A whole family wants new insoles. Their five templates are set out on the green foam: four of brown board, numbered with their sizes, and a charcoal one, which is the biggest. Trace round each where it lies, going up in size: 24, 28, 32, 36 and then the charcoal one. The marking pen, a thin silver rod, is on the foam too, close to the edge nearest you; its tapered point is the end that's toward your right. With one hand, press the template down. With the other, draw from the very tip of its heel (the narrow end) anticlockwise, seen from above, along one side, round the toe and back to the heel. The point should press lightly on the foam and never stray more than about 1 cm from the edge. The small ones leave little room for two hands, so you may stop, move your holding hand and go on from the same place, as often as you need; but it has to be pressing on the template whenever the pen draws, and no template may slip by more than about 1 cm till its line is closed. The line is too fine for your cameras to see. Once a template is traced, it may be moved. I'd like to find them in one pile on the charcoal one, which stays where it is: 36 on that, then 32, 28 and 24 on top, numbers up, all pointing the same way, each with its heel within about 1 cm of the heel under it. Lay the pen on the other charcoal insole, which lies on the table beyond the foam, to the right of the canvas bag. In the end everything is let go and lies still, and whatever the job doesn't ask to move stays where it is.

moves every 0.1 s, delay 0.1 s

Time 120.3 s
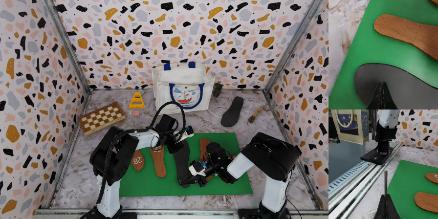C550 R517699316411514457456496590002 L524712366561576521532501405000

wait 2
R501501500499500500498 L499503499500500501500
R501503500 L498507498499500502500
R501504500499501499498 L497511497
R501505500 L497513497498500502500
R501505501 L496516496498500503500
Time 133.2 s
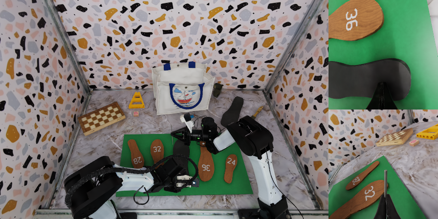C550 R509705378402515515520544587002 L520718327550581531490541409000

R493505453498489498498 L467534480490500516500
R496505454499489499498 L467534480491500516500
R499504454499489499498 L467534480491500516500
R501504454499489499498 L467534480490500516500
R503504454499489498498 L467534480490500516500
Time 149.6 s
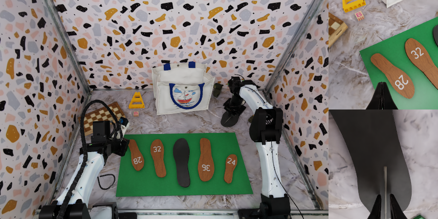C550 R596715415506600508570501429014 L457689358525576559592500461000

hold
R498488496499498501500
R497474494499497501500
R489467494502493502500
R481464496505490503500
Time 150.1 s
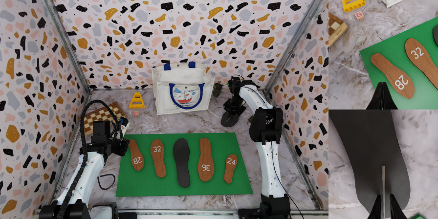C550 R596714414506600507571500429014 L457689358525576559592500461000

R465466480505483504532
R449468469505477504532
R433474450503471505540
R426478443503467506534
R427487434502466506522
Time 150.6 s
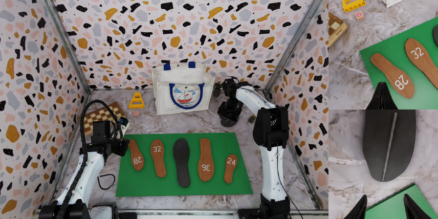C550 R582707399503600505584500446064 L457689358525576559592500461000

R430492430501466506506
R441498436501470505500
R449501442502474505500
R462506457502481505500
R471510467502485504500
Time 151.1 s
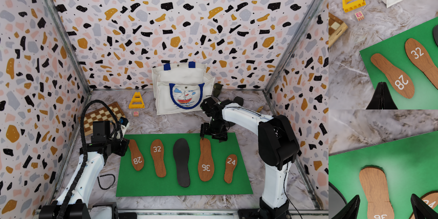C550 R557708367500600502599500486078 L457689358525576559592500461000

R482515484501491503500
R490520493499495502500
R494517499499497502500
R496517499499497502500
R498516496498497502500
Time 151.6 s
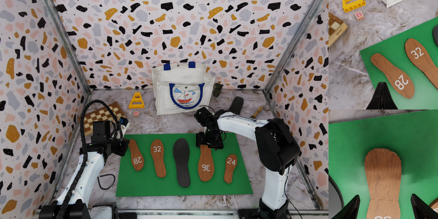C550 R554713363499600503600501491078 L457689358525576559592500461000

R498513495497498501500
R497509497498498502500
R497507497498498502500
R497505497498498501500
R497504496497498501500
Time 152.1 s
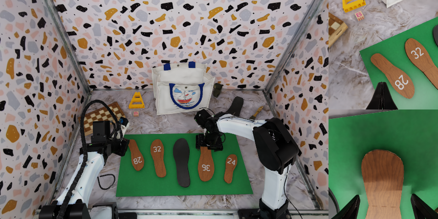C550 R554716363499600503600501492078 L457689358525576559592500461000

R497504497497498501500
R498504497497498501500
R498503497498498501500
R498501498
hold
hold
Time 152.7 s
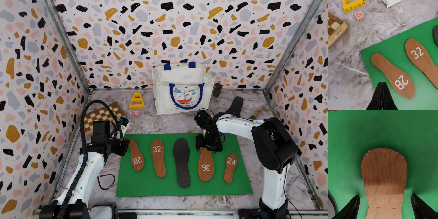C550 R553717362498600501600502493078 L457689358525576559592500461000

hold
hold
R500501500500500500486
R500501500500500500486
R500501500500500500460
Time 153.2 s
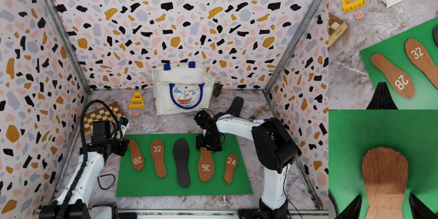C550 R553717362498600501600502493069 L457689358525576559592500461000

R500501500500500500460
R500501500500500500460
R500501500500500500460
R500501500500500500460
R501491499
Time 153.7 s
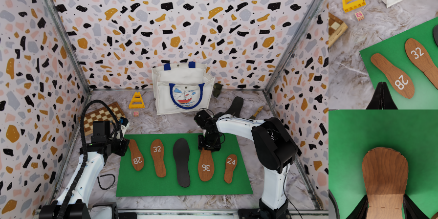C550 R553717362498600501600502494052 L457689358525576559592500461000

R501480499
R501470497500496500490
R501461497500492500490
R499459497502482501490
R498460497503473502490
R498467492503463501490
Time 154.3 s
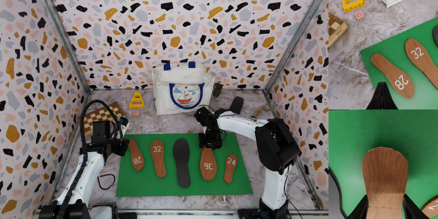C550 R553711362499600499600501503052 L457689358525576559592500461000

R498473488502457500490
R498477487501452500490
R499479487501450500490
R499481488502449501490
R499481488503449501490
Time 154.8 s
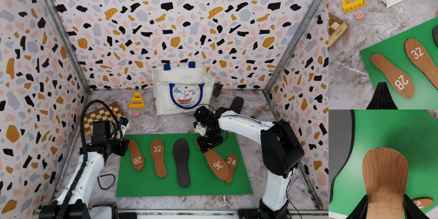C550 R552706358499600497585502553052 L457689358525576559592500461000

R498483488503449501490
R499486487503449500490
R498488489503448500490
R498489490504448500490
R498490491504448501490
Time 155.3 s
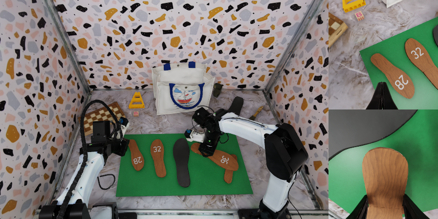C550 R550704355499600498538502592052 L457689358525576559592500461000

R499490490504449501490
R498492491505449501490
R497493491505449501490
R497495491505450501490
R497495492505451501490
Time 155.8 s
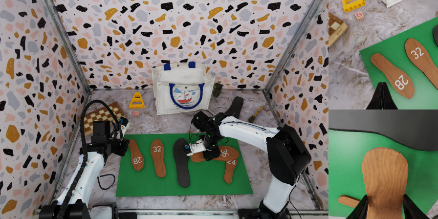C550 R549705350500600498472502596052 L457689358525576559592500461000

R497497493504455501490
R497498494504458501490
R498503495503463501490
R499507494502467500490
R498510496503474500490
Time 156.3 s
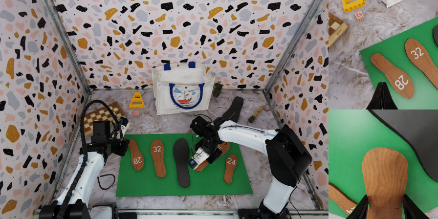C550 R548708347501600499429502571052 L457689358525576559592500461000

R497512497503480501490
R498516498502487501490
R500518499501493500490
R501515499500496499490
R503512497
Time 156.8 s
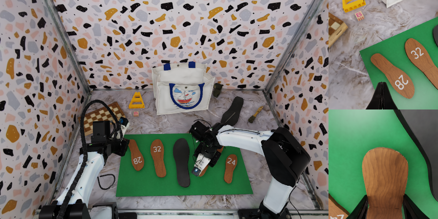C550 R548714346500600500419500558052 L457689358525576559592500461000

R502505497
R502502497
R501499498
R502499498
R502499498
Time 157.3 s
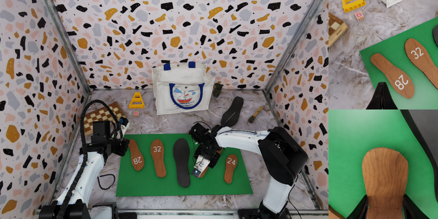C550 R548716346500600500418500558052 L457689358525576559592500461000

R502499498
R503499498
R503499498
R502499498
R501498499
R500498500
R500498500
R500498500
R500499500
R500500500
R500500500500500500517
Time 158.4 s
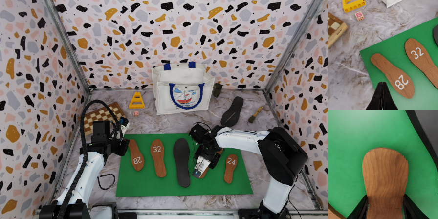C550 R548717345501600500418501557052 L457689358525576559592500461000

R500500500500500500517
R500500500500500500516
hold
hold
hold
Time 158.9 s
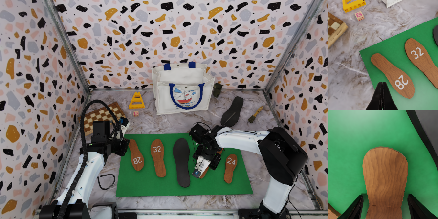C550 R548717345501600500418501557068 L457689358525576559592500461000

hold
R500487499500503500500
R500473499500505501500
R500467500501515501500
R498465503501525502500
R499474502500541502505
R500481501498554501505
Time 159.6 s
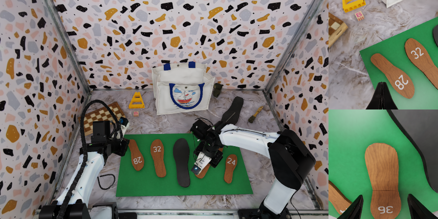C550 R548708345500600501426499567069 L457689358525576559592500461000

R501486501498564502508
R499486503499570503506
R499488504500572503500
R497489506500573504500
R496490507501574504500
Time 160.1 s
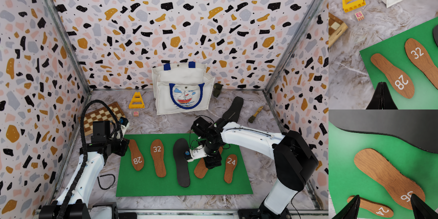C550 R549704344501600499490501600077 L457689358525576559592500461000

R496491507501574504500
R495493507501574504500
R495495507501574505500
R495500507501574504500
R496504507501574504500
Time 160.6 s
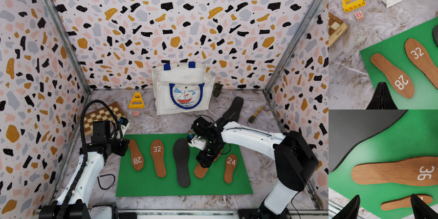C550 R550703344500600499569501573077 L457689358525576559592500461000

R496507506500573503500
R496511506500573503500
R495511506500571503500
R495513506500569503500
R495514507500561503500
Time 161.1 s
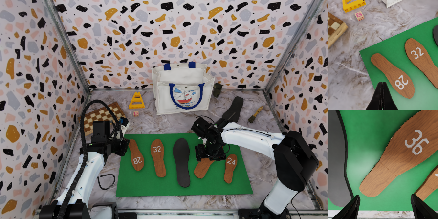C550 R550705343499600500599501490077 L457689358525576559592500461000

R495516507500553502500
R495518507500539502500
R495521508501528502500
R496522507501518501500
R496522507501511501500
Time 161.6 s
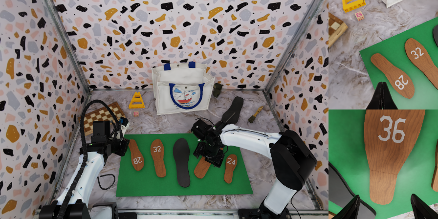C550 R549709343498600501586502449077 L457689358525576559592500461000

R496521507501507501500
R497521507501505501500
R498519506500504501500
R499518505500503500500
R499514504
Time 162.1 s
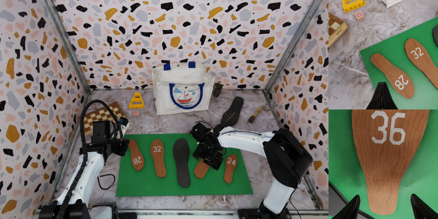C550 R549714343498600501583502445077 L457689358525576559592500461000

R499511504
R499509505
R498508505
R499508504
R499507504
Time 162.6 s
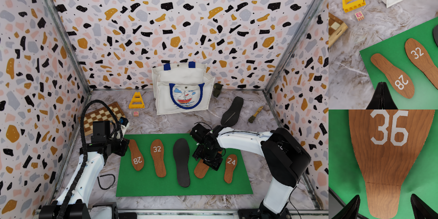C550 R549716344498600501583502444077 L457689358525576559592500461000

R500504503
R500502502
hold
hold
hold
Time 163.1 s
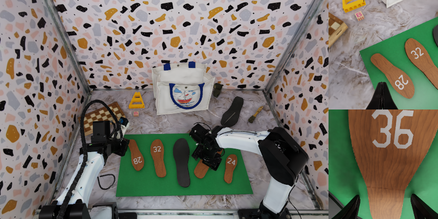C550 R548717344498600501582502443077 L457689358525576559592500461000

hold
R501501500500500500487
R501503500500500500487
R501502500500500500460
R500501500500500500460
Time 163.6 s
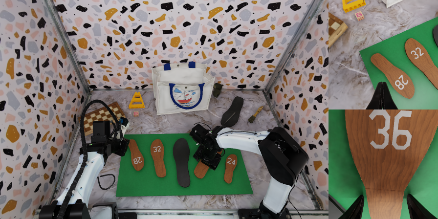C550 R549718344498600501582502443059 L457689358525576559592500461000

R500500500500500500460
R500500500500500500460
R500500500500500500460
R500490498500498500490
R500480497500497499490
R500468495499495499490
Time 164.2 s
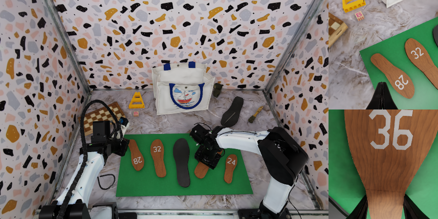C550 R549718344498600501582502443052 L457689358525576559592500461000

R498455494499493499490
R482452494501483500490
R469456490501474500490
R455469485501465500490
R451481483501461500490
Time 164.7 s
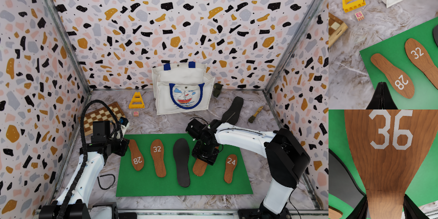C550 R543705343498600500589502455052 L457689358525576559592500461000

R451495485501463500490
R452502488502466501490
R461510491502474501490
R469517492502481501490
R481519496502488501490
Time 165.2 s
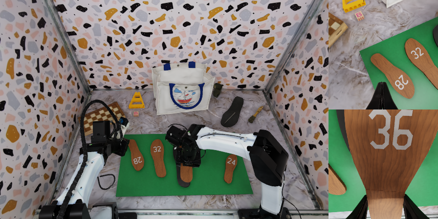C550 R525707338498600500600501494052 L457689358525576559592500461000

R487518500502492502490
R493512501502495502490
R497509499501496501490
R497505499501497500490
R496501499501497500490
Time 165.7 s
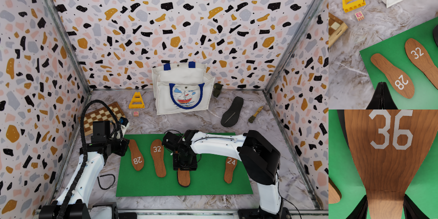C550 R523714337499600499600501500052 L457689358525576559592500461000

R496500500501497501490
R496499500501497501490
R496498500501497501490
R496498499501497501490
R497498499
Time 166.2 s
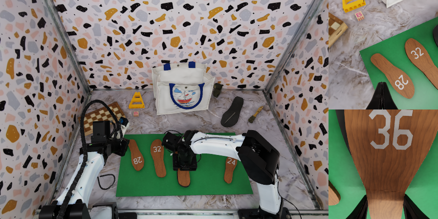C550 R523715337499600499600501501052 L457689358525576559592500461000

R497498500
R498498500
R499498500
R499498500
R499498501
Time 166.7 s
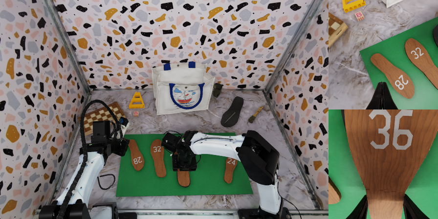C550 R522715336499600500600501503052 L457689358525576559592500461000

R499498501
R499498501
R499498501
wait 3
R499499501
R499501501
R499501501500500500517
R499501501500500500517
R500501501500500500516
hold
hold
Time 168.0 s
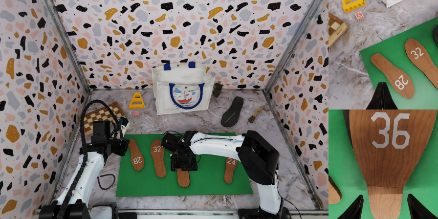C550 R522714336498600500600502503068 L457689358525576559592500461000

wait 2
R502488500 L501497498496500499500
R503475501500500501500 L503493495493499499500
R507467506501496505500 L509494492486493495500
R513463510502493509500 L513500488480487492500
R531458520506488514500 L528517481468477491536
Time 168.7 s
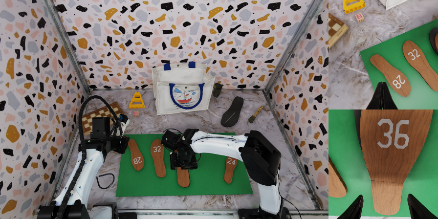C550 R521710338496600501600504505068 L459685358526578557593496463000

R548459527509485517500 L538529475458469491536
R564461532515481518500 L552542471453462498540
R567461535520478519500 L555549469452457506538
R570464534527477515500 L553553470460461515529
R569466533532476512500 L545553473470466520510
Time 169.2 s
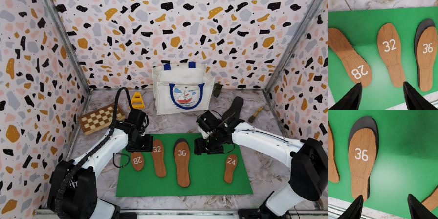C550 R547694350477596516596520519068 L484696352521596520598479495066

R567471529535477505500 L526551479481476519500
R565473527536479501500 L513549485488484516500
R556478523534482497500 L499537491494489512500
R549482520531485494500 L493527498498492508500
R533490515524489494500 L492518500501495506500
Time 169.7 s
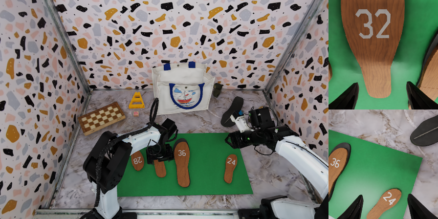C550 R582684361471582550592509539068 L498714346505600500598495519071

R523495512519492496500 L491517496500497505500
R509507507510494499500 L489517493499498506500
R501516503504495501500 L488516492498499506500
R495512502502495502500 L488513492497499507500
R494507502502496503500 L488511492497499507500
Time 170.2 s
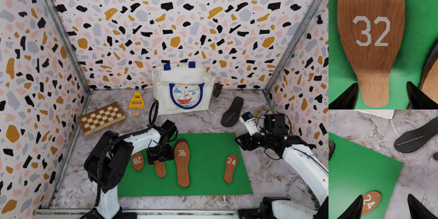C550 R589686362474578557590499543068 L498716347507600503598493521071

R495501503503497503500 L488511491497499507500
R495499503503498503500 L488511492497499507500
R495500501502498504500 L488511491497499507500
R495500501502498504500 L489510492497500506500
R496500501501498503500 L492507493497500505500
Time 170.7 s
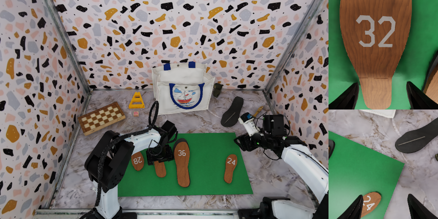C550 R588688363472577557589500545068 L496718346503600502598496521071

R497499501 L495503495498500503500
L497501497
L499499498
hold
hold
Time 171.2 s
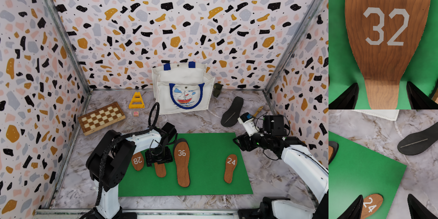C550 R587687363469576557589501546068 L495719345500600501598500521071

hold
hold
hold
L501500501500500499487
L501500501500500499487
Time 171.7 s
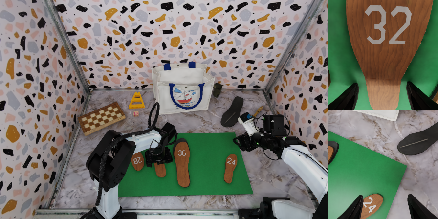C550 R587687363469576557589501546068 L495719345500600500598500521069

L501500500500500499460
L501500500500500500460
L501500501500500500460
L501500501500500500460
L501500500500500500460
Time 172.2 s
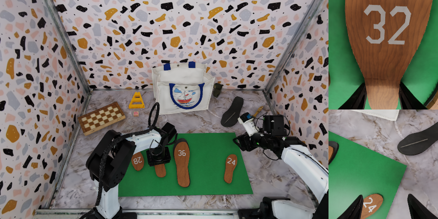C550 R587687363469576557589501546068 L495719345500600500598500521046

L500491499
L499481499
L499469496499500500490
L499458495499500500490
L514453493500502500490
L527454490500504500490
